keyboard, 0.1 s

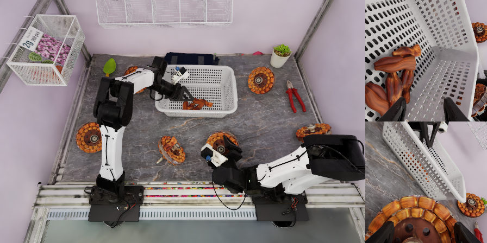R 128 776 360, -22 23 95, 63 -71 32, 68. L 11 783 584, 83 56 -8, 45 -74 -51, 44. Camera 872, -1 86 51, 100 2 0

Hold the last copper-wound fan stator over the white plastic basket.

R> a2 r8 s1 i1 e1 j3 z12 L> a2 r9 k3 q2 x1
